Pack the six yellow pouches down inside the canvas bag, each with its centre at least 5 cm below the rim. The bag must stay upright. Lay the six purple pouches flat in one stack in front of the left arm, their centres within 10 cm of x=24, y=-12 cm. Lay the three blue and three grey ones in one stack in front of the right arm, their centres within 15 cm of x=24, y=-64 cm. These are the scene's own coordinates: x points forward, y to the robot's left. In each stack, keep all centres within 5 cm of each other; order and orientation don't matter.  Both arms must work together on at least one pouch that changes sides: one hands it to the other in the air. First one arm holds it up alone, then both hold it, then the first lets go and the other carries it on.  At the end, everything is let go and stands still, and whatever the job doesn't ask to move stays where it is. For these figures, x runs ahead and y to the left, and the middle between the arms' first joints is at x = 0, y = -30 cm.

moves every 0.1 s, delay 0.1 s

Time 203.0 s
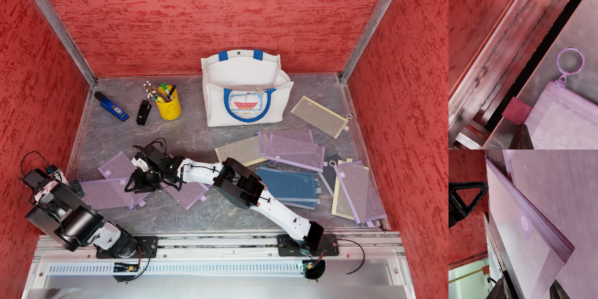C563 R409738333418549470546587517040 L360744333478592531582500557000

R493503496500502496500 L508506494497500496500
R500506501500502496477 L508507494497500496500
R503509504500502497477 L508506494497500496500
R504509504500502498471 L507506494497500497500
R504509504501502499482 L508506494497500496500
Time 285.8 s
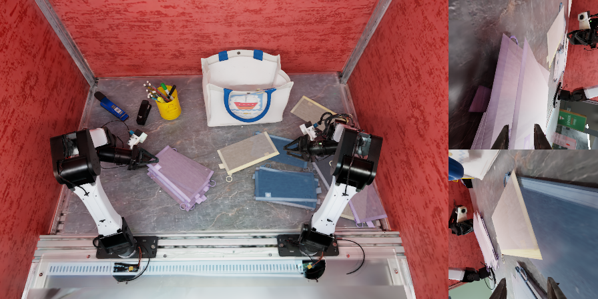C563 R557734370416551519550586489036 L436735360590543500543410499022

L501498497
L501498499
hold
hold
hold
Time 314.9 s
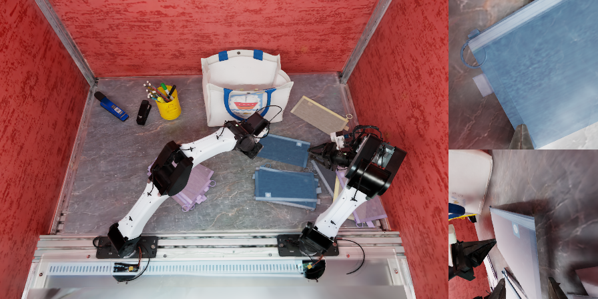C563 R581738368426551544544586474037 L527743377528592526570498429000

R500511502 L494509496497500503500
R499507503 L494509496497500503500
R491505507 L494509496498500503500
R480504511 L494508496498499504500
R474503515 L494509496498499504500
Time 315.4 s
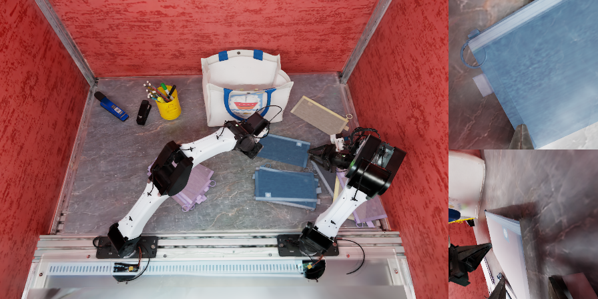C563 R578740370426550545543587474037 L527743377528592526570498429000

R475502517 L494509496497500503500
R487503514500503497500 L494509496497500503500
R498505509500504496500 L494509495497500503500
R506507504499505496479 L494509496498500503500
R510510501499504496479 L494509496498499504500
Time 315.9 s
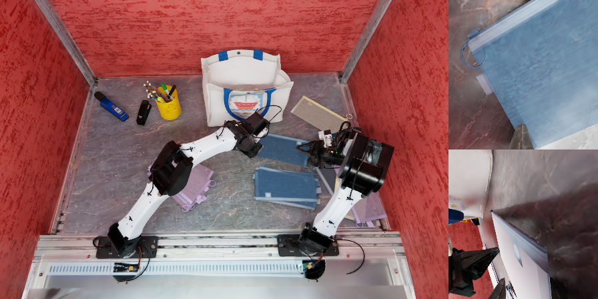C563 R571741373425549545541587474028 L527743377528592526570498429000

R510510499499503496472 L494509495498500504500
R511513498498503496480 L495509495498500503500
R512520495492505494488 L495502493497500503500
R516533491485506488494 L497494492497500503500
R516521491485506488500 L497479493497501502500
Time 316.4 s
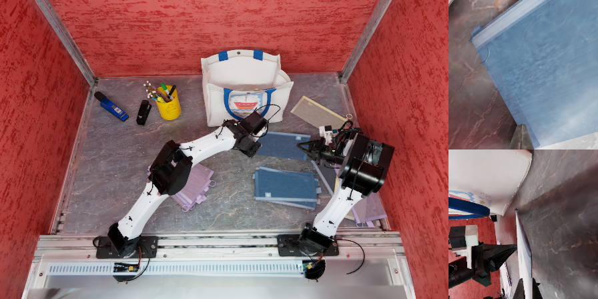C563 R569733376419533548532594488004 L524744377524594526572500430000

R515508492486506488500 L499463496
R509486495489506491500 L501450500
R502467499492505494498 L506438505504501494500
R502465500494504496498 L512443510507500492500
R503468501496504498498 L513452512507500491500
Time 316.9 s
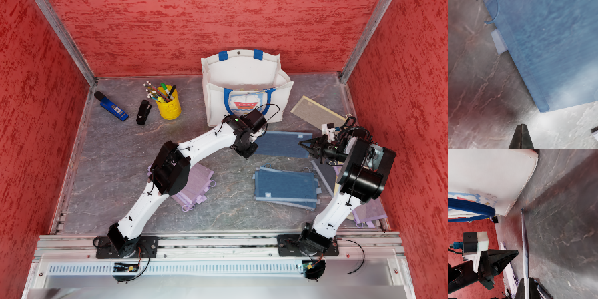C563 R570725375422538549534592482002 L520739373516597518571501429000

R503475500497503499498 L514460512508500490500
R502480499497502499498 L515463513508500490500
R503481500 L517464514509500489500
R504482500500502499498 L518464514509500489500
R504483500 L517465513509500489500
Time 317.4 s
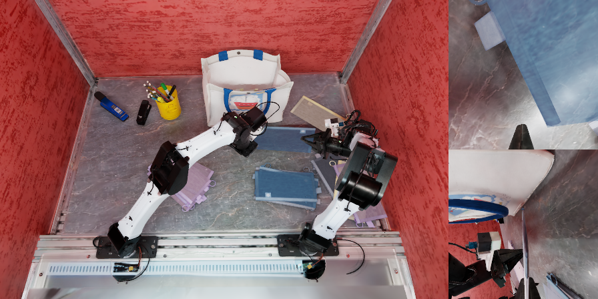C563 R570718375421538548532592478002 L520737374517597518571501429000

R503484500501502498498 L516467512508500490500
R503483501502502498498 L511472508506500492500
R504482502502502498498 L508479505504500495500
R505484502502502498498 L503489502502500497500
R504487502502502498498
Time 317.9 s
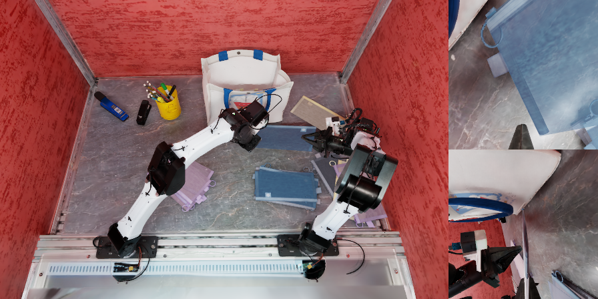C563 R569715375421538548532592478002 L524728377525594525571500429000

R504490502502502498498 L499505498
R503491502502501498498 L497508497
R504492502502502498498 L497508497
R504492502502502498498 L497507497
R503493502502501498498 L498504498
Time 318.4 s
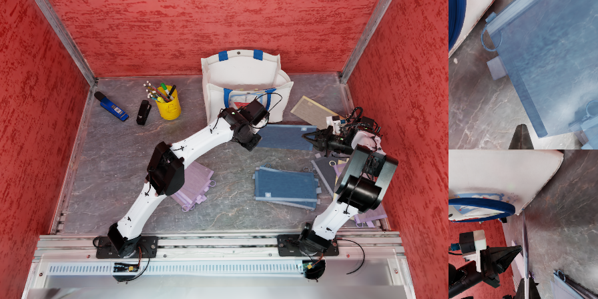C563 R569714375421538548532592478002 L523728376525594524571499429000

R503496501 L499503499
R503499501 L499503499
R502501500 L499503499
R502502500 L499503499
R502502500 L499502499
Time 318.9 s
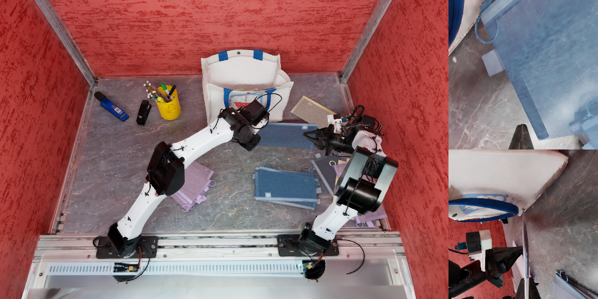C563 R570712375422538549532592479002 L523729376525594524571499429000

hold
hold
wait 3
R500497486 L488492498498500503514
R501493471500499500498 L475484496496500505507
R501495458500498500498 L462481495494499506528
